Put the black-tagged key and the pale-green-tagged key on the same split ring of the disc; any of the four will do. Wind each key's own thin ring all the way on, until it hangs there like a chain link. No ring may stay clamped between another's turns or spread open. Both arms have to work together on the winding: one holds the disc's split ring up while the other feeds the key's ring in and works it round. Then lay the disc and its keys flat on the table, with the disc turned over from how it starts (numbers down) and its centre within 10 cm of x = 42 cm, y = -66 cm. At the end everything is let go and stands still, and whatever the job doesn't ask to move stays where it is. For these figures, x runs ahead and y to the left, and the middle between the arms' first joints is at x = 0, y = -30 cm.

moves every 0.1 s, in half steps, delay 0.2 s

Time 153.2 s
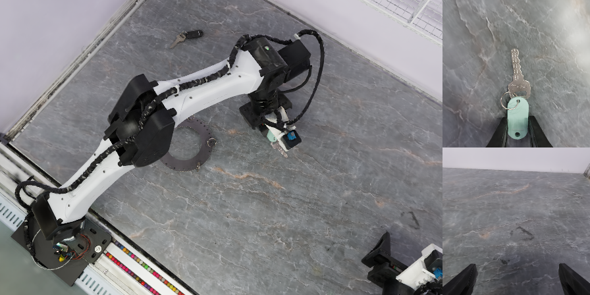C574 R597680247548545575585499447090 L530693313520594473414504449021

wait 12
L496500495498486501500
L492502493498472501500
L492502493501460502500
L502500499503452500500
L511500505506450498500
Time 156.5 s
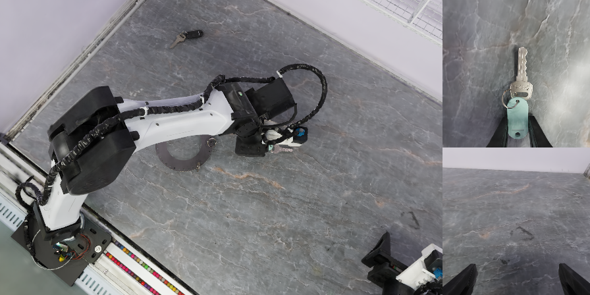C574 R597680247548545575585499447090 L525693304530595498488501401021

L515498514508494497500
L514498512508496497500
L513500511506498495500
L511500509
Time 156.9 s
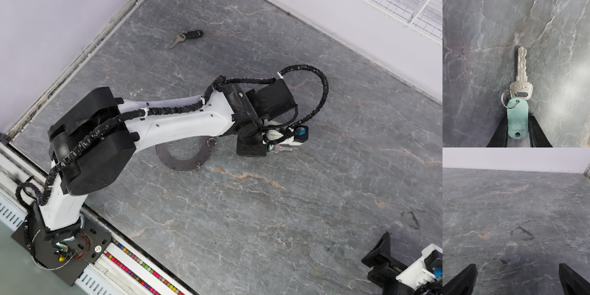C574 R597680247548545575585499447090 L525693305530595500491502400021

L506500505
L504502502
hold
hold
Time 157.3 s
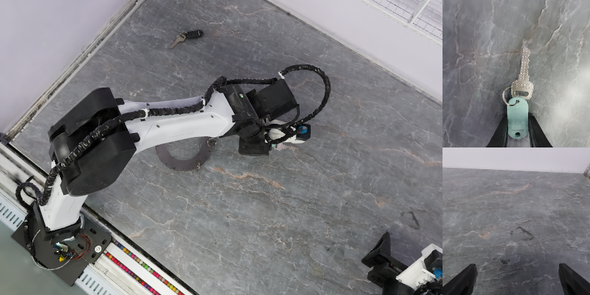C574 R597680247548545575585499447090 L527693306532595503492506400021

hold
hold
hold
hold
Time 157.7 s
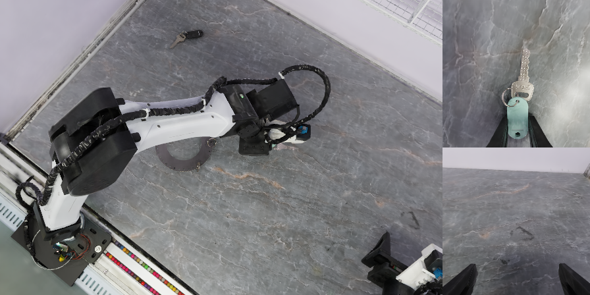C574 R597680247548545575585499447090 L527693306532595503492506400021

L501500494498486501500
L500500490498472501500
L501500487500458500500
L499500486500452500500
L497500485501448502500
L494500485501446502500
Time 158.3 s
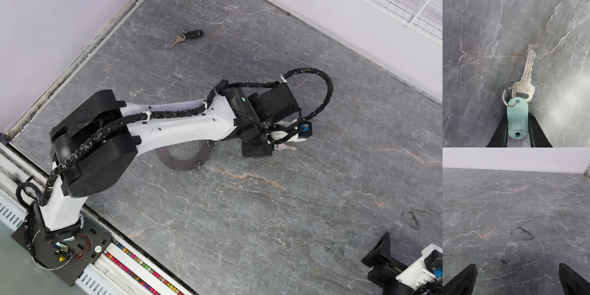C574 R597680247548545575585499447090 L527693306531595506504505400021

L493502483500446503500
L493502483500446503500
L491502484500446503500
L492500489501444504500
